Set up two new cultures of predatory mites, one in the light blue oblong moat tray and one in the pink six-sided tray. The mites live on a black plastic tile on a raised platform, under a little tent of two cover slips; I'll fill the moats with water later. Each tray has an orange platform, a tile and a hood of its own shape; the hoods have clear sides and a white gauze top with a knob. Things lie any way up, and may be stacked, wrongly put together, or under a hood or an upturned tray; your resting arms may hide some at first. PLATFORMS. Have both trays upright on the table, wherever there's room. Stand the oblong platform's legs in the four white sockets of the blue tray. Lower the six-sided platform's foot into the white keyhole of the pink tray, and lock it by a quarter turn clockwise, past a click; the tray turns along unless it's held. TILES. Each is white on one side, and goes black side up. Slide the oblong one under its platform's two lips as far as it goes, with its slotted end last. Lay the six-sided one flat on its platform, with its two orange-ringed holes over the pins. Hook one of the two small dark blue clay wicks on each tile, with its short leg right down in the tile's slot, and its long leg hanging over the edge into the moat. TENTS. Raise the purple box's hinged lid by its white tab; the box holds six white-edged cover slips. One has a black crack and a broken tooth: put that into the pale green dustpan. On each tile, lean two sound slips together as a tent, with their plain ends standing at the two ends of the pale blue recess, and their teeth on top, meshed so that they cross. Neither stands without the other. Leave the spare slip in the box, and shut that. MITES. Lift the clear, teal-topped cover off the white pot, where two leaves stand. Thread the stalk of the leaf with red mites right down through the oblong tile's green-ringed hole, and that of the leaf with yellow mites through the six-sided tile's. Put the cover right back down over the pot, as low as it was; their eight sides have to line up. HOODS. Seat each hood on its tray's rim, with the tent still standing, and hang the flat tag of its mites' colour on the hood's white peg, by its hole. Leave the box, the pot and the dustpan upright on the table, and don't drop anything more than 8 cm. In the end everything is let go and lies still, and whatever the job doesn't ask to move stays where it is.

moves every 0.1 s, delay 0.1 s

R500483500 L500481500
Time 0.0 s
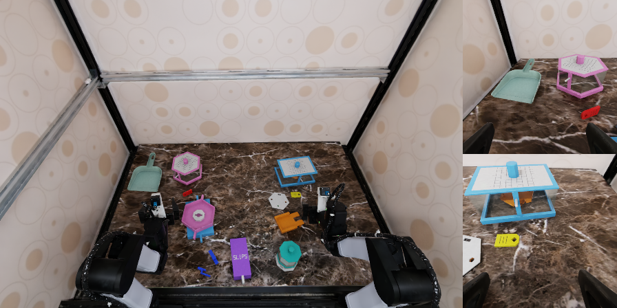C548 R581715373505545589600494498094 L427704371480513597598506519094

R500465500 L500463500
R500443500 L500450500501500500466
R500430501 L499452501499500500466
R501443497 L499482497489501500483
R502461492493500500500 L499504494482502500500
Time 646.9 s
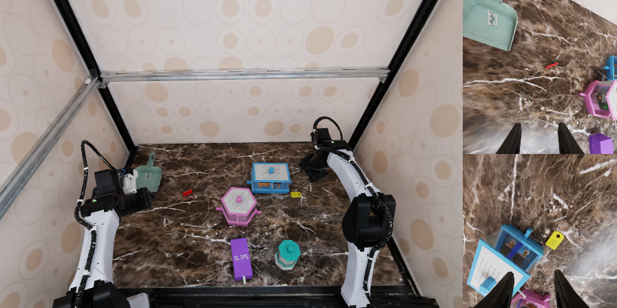C548 R575697399494596526546526415043 L426686360524575562591460513036

R499523482477521513500
R496526482477521513500
R495527482477522513500
R491530481478520512500
R489528483480518510500
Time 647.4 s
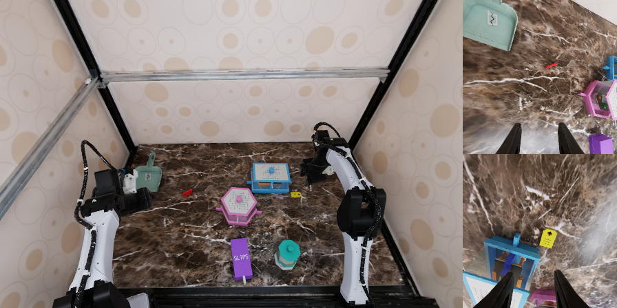C548 R577706399487599511523514404043 L426686360524575562591460513036

R490520485485513508500
R489516487488509506500
R488514487490506505500
R488515488491505505500
R489516489491504504500
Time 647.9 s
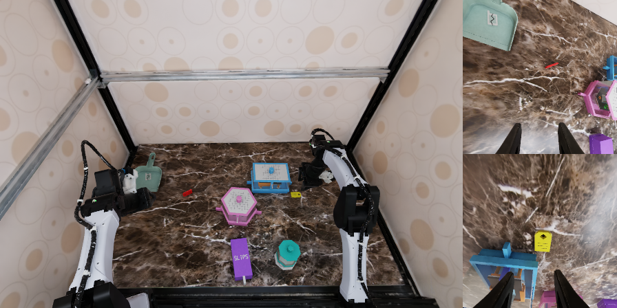C548 R576713399482598503509505401043 L426686360524575562591460513036

R489515489492503504500
R488515488492503504500
R487514489492502504500
R487515488492502504500
R488515487492501503500
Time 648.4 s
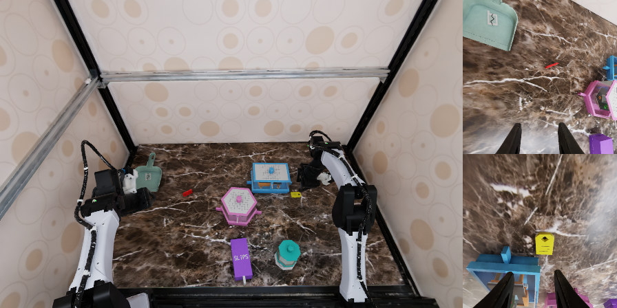C548 R575716400481598502505503400043 L426686360524575562591460513036

R490512487493501503500
R491509487493501503500
R493508486493501503500
R493508485493500503500
R493508485493500503500
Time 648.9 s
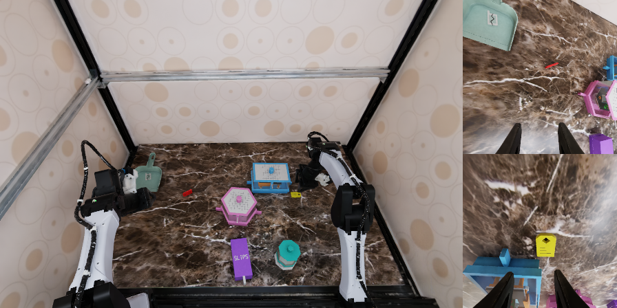C548 R574718400480598502504503400043 L426686360524575562591460513036

R493508485492500503500
R494505487494500502500
R495503491495500501500
R497502493496500501500
R499501495
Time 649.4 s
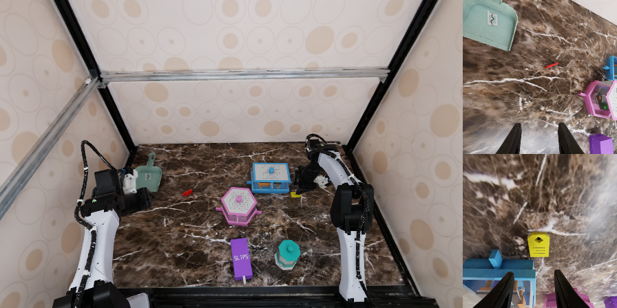C548 R572719398478597498504499400043 L426686360524575562591460513036

hold
hold
R501499501
R501499502
R501499502
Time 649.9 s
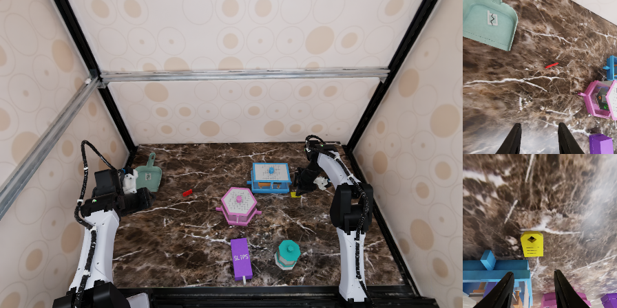C548 R572720396477597496504496400043 L426686360524575562591460513036

R501499502
R501499502
R501499502
R501499502
hold
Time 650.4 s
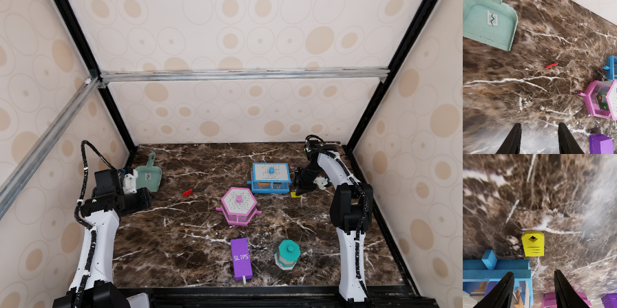C548 R572720397477597496504497400043 L426686360524575562591460513036

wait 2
R500506500
R499512500
R499512500
R499515500500499499500
R498514500
R498515500
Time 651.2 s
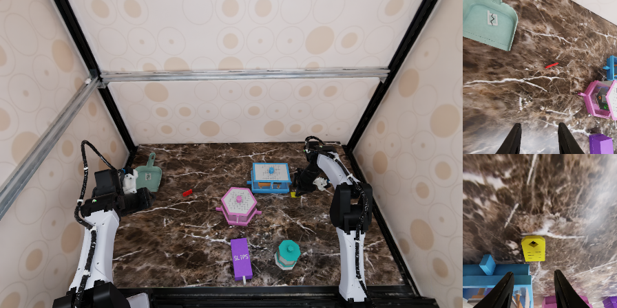C548 R572722397477597496504497400043 L426686360524575562591460513036

R498514499
R497513499
R497513499
R497513499
R497513499
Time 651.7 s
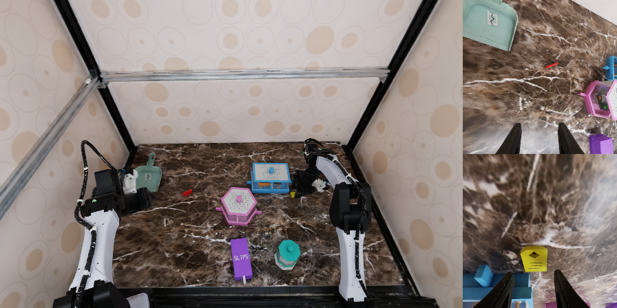C548 R572725397477597496504497400043 L426686360524575562591460513036

R497511499
R497508498
R497506498
R497505497
R498505497
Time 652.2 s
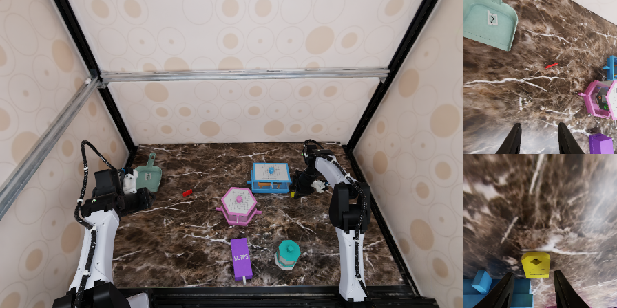C548 R571727398477597497504498400043 L426686360524575562591460513036

R498505497
R498503498
hold
hold
hold
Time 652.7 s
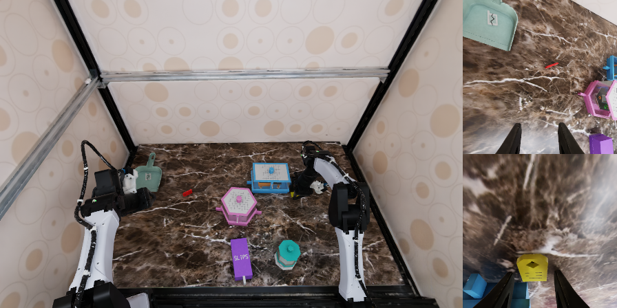C548 R570728397478597496505497400043 L426686360524575562591460513036

hold
hold
R501500500500500500494
R501500500500500501494
R501500500500500501488
R500499500500500501488
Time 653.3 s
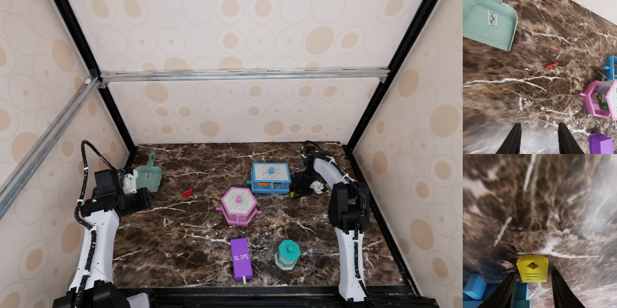C548 R570729397478597496505497400036 L426686360524575562591460513036

R501500499500500500488
R501500499500500500488
R501499499500500500488
R500499499500500500488
R500500499500500500494
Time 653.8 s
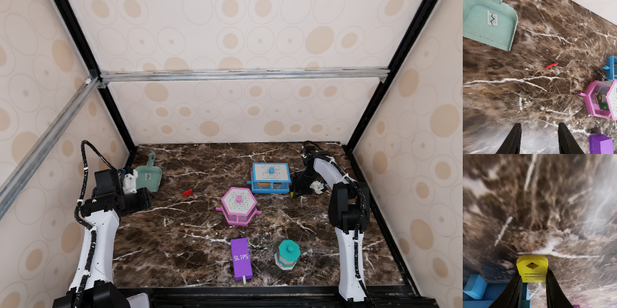C548 R570729397478597496505497400025 L426686360524575562591460513036

R500500499500500500494
R500500499500500500494
R500500499500500500504
hold
hold
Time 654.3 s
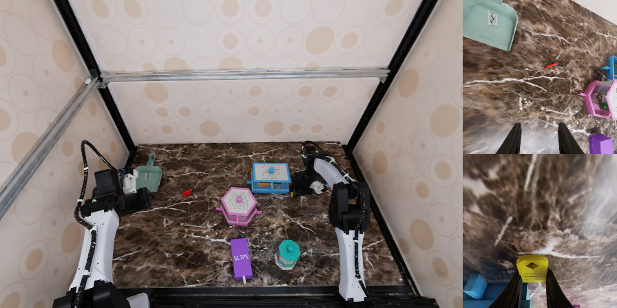C548 R570729397478597497505498400025 L426686360524575562591460513036

R500495501
R500491503501500500500
R500486503
R500480504
R502469502
R505460498501500500500
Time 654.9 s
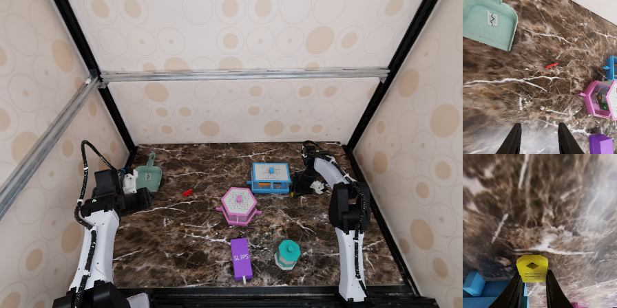C548 R570727396478597495505496400025 L426686360524575562591460513036

R511453484502498499500
R516447473504496497500
R517445460506491494500
R514446455509487490500
R506455458511483488500
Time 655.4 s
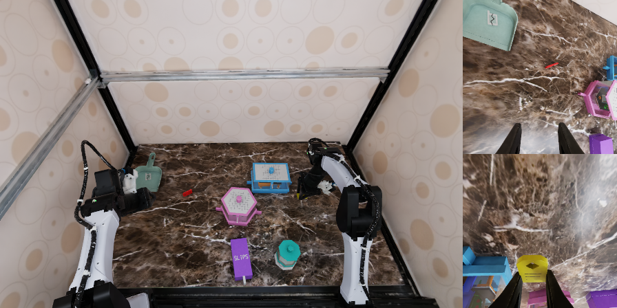C548 R574713384482598494509496401025 L426686360524575562591460513036

R501463462512481486500
R496474478511483488500
R493478482512482487500
R493479482513481486500
R490479476514479484500
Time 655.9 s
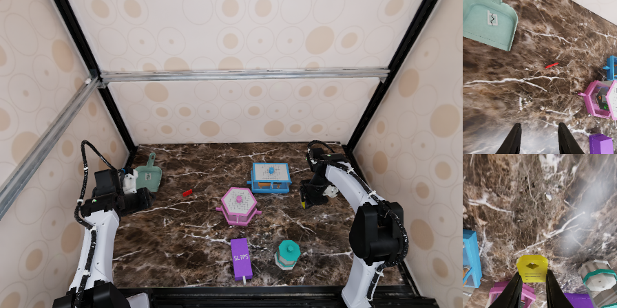C548 R571705369495600498528499404025 L426686360524575562591460513036

R486475477517478484500
R484476481518479484500
R484479484519480485500
R482483486519480485500
R481484487519481485500
